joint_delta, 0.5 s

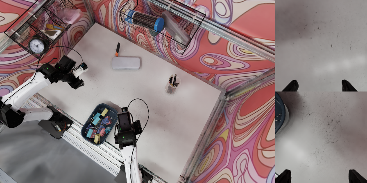R joints 43 73 62 -64 6 -2, 200 -139 147, 26 11 -96, 68 -72 10, 75. L joints -3 75 61 -61 3 12, 265 279 137, 27 -8 -96, -26 -97 1, 56. Camera 156 -215 1037, 26 16 -95, 53 -85 0

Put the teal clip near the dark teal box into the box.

R252496474505373217501 L500500500500500500501
